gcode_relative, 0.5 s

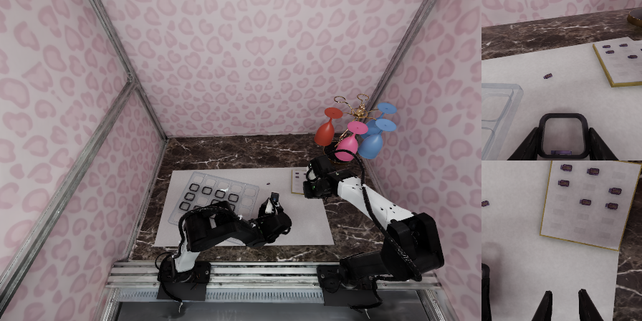R 303 -202 105, 31 11 -94, 8 -99 -9, 27. L 278 -47 50, 90 -16 -40, -19 -98 -3, 47. Camera -117 36 887, 60 6 -79, 4 -100 -5

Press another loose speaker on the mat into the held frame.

T1 G91 G1 X-1.3 Y-8.7 Z-1.5 A-1.1 B-6.4 C2.9 S29.7
T2 G91 G1 X-6.9 Y0.9 Z-17.1 A0.1 B0.1 C0.3 S43.8
